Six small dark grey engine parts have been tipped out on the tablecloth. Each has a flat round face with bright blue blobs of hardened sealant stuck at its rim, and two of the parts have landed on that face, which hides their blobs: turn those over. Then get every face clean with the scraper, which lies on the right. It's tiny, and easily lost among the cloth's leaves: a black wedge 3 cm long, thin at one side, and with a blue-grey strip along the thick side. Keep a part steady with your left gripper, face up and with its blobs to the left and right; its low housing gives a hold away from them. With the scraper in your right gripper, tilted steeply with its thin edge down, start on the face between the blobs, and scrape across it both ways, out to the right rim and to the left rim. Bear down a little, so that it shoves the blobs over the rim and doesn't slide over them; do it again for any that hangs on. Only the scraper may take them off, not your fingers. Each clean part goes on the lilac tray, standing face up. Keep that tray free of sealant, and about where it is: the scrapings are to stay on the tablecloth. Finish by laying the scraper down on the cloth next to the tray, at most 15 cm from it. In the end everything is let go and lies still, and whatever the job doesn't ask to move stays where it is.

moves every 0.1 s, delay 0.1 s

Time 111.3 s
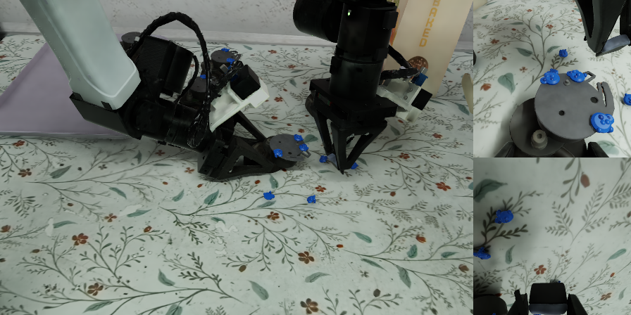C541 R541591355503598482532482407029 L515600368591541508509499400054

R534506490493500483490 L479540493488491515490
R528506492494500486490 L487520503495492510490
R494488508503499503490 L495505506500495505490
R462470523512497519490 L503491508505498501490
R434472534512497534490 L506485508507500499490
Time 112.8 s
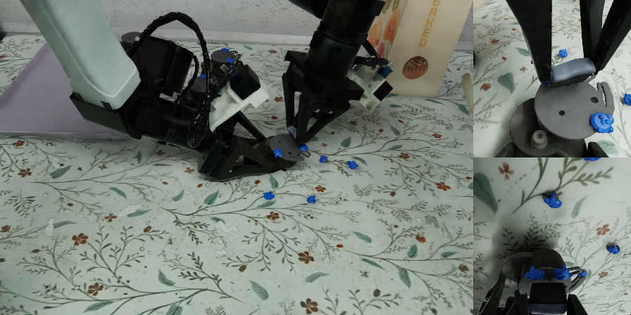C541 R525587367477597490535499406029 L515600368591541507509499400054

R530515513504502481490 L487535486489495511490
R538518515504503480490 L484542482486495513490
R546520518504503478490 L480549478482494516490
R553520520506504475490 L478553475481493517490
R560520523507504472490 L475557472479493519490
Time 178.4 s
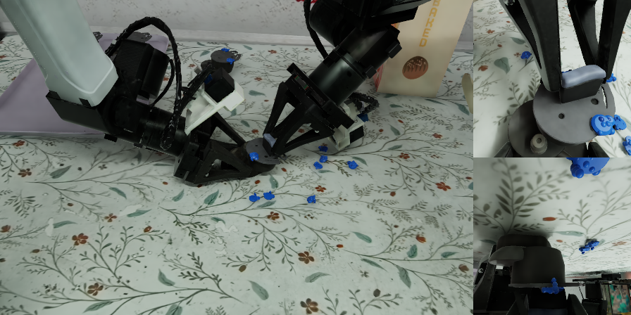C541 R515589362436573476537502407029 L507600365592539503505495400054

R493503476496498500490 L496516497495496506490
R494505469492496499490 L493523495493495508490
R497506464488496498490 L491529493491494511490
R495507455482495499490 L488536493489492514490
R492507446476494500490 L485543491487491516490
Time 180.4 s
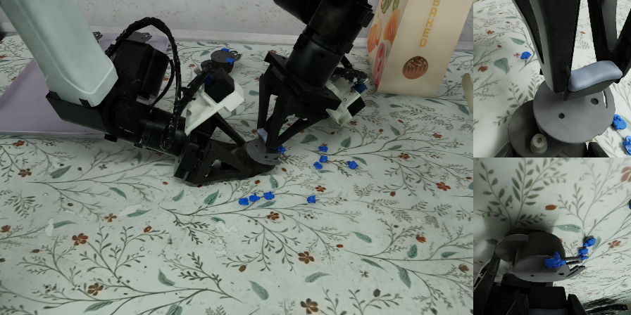C541 R513587361460591485538501408029 L507600365592539503505496400054

R523519494499502485490 L506480511507500497490
R525514497501502483490 L502494506501498500490
R529512500504502478490 L498508500496497504490
R535511499504502475490 L495515497495496505490
R541510498503502474490 L492521494493496507490
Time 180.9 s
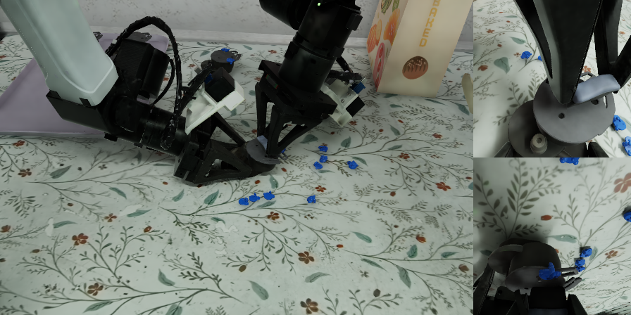C541 R514588361469594487539500408029 L507600365592539503506495400054

R548515493499503475490 L490527492491495509490
R554520489496503474490 L487533489489494511490
R568522485493504469490 L482542486486492514490
R585524481492504461490 L478550481482491517490
R597523478490503456490 L474555478480490519490
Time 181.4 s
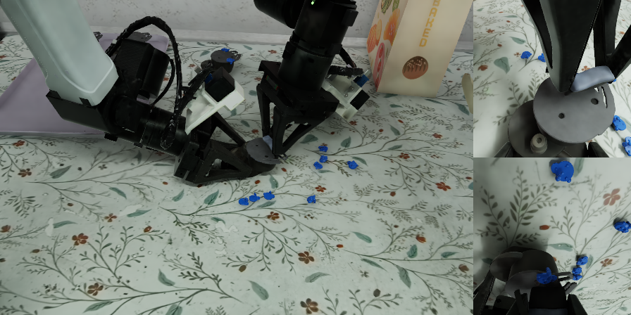C541 R516589361475596490539500408029 L507600365592540503506495400054

R608522475489503451490 L471561475478489521490
R609521474488503451490 L470563474477489522490
R611520472487502451490 L469566472476489523490
R608519473487502452490 L477547483483491517490
R500500500500500500490 L500500500500500500490
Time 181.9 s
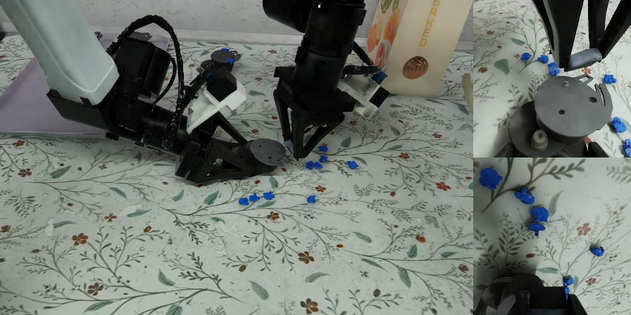C541 R524591360488599489536494407029 L507599365592540503506496400054

R500500500500500500490 L500500500
R479493509504499509490 L499503500
R492496504503499503490 L497503502
R502499501 L496503502
R504500500 L496503501
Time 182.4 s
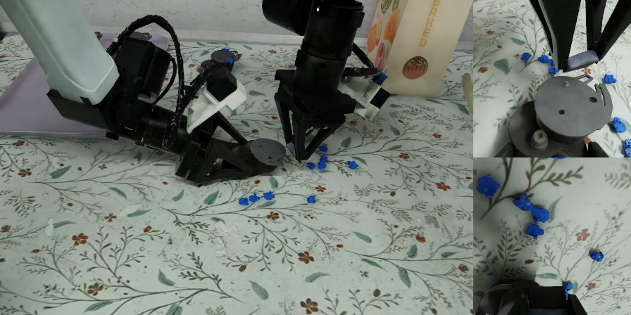C541 R524591361488599488536493407029 L507599365592540503506496400054

R504500500 L497503501
R505500500 L497503501
R506490502500498503490 L498503501499499501523
R508481505500496507490 L498503500499499501523
R515470515501496511490 L499500500499499501520
R522460525502497515490 L498499495
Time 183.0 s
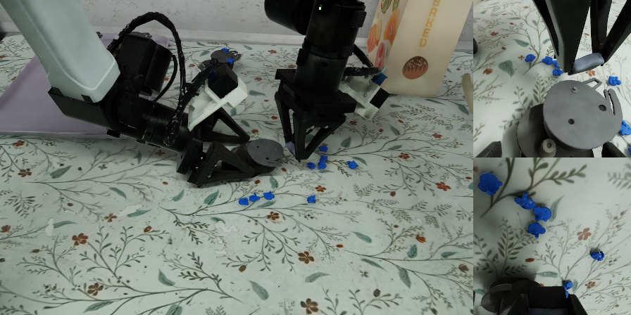C541 R525590362484598487538494408029 L508599366591540505507497400076

R522465527504500513490 L498499493
R518476523504501509490 L498500493
R509487509502499504490 L498504492497501501500
R502490502501498503490 L497506491496501501500
R500491500 L497506491496501501500
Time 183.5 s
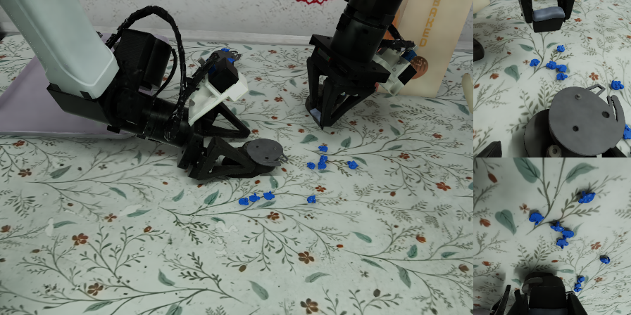C541 R533583371475596491535501406029 L508597367591540506508498400076

R500493499 L497506491496501501500
R500493499 L498506491497501501500
R500493499 L498505492
R500493500 L499503493
R500493500 L499501496
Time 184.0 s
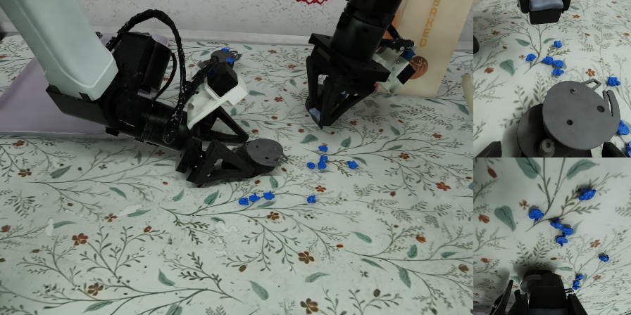C541 R532583370474596490537501407029 L507599365591542505508495400076

R501494501 L500500498
R501496500
R501497501
R501498501
hold
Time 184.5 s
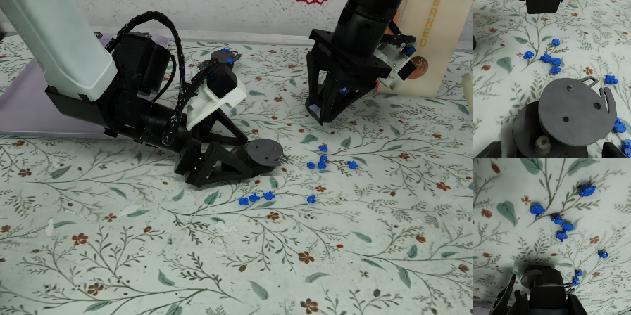C541 R532581370473596491537502407029 L507599365591542505508494400076

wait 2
L499502499504501501500
L498506498508500503500
L498505499507500503500
L499502503506499502500
L500499508506498501460
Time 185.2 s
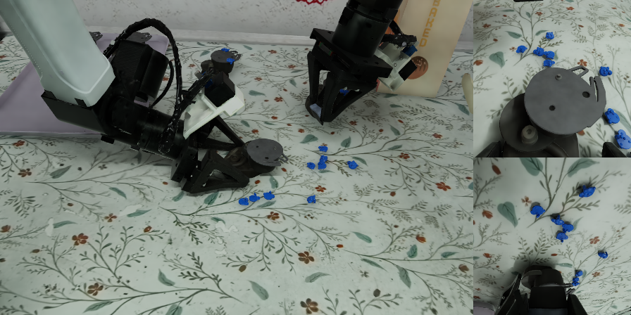C541 R532581371473596491537502407029 L506600363590543504506498400076

L500499508505498501460
L500499505503498501460
L501499503502499501460
L501499503502499501460
L501499503502499501460
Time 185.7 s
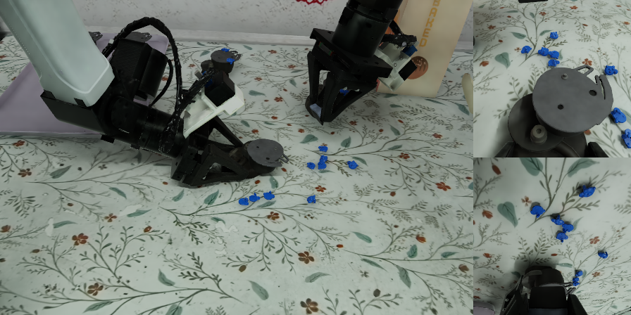C541 R532581371473596491537502407029 L506600364590543506507500400054

L504485503502501498490
L507471503501503496490
L504459503500502498490
L502449503499501499490
L504445505502502496490
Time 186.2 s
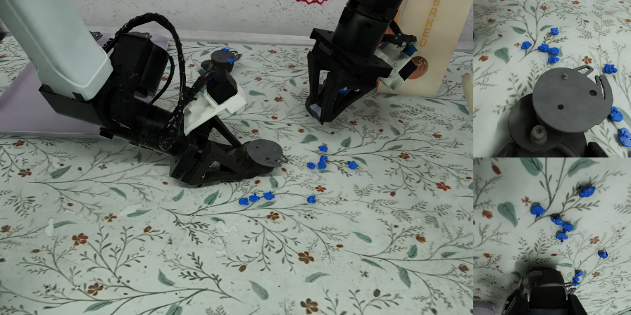C541 R532581371473596491537502407029 L504599363586550506511495401054

L509443508506504491490
L513448511509506488490
L513454512509506488490
L514457512509506488490
L514456513510506487490
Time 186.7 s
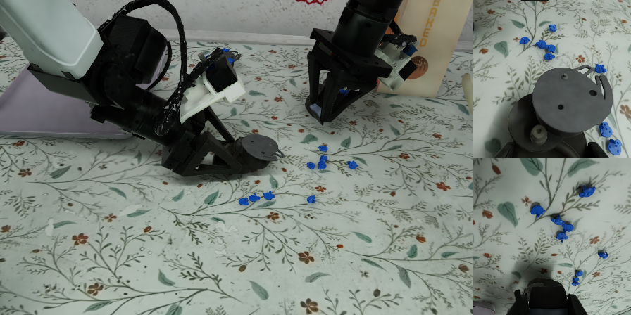C541 R532581371473596491537502407029 L503596361584554506512491401054

L515455514511506486490
L515454514512506486490
L515456512511506486490
L513463507509506487490
L510474501505507489490
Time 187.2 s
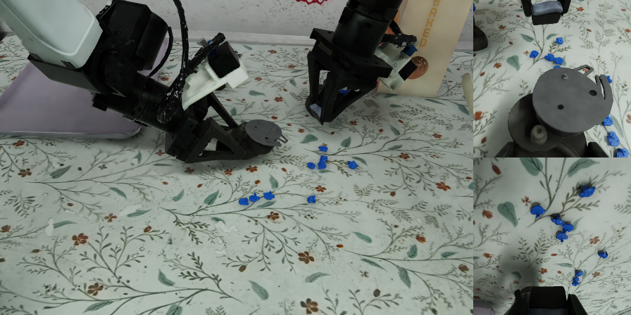C541 R532581371473596491537502407029 L505589366586550510512500401054

L507486495501506492490
L505494492498505495490
L503497493498503497490
L501499496498502498490
L500501498
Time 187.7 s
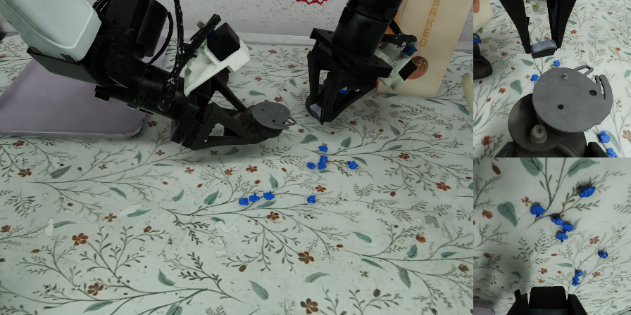C541 R532581371473596491537502407029 L507585365590543506507500400054

L500502498
L500503499
L499503500
L499503500
L499503500
L500503499
L499503499
L499503500
L499503500
R507496490499499499490 L491501503498496501490
R514492481498499499490 L483499506496492502490
R525482467497499499490 L464493517496485502490
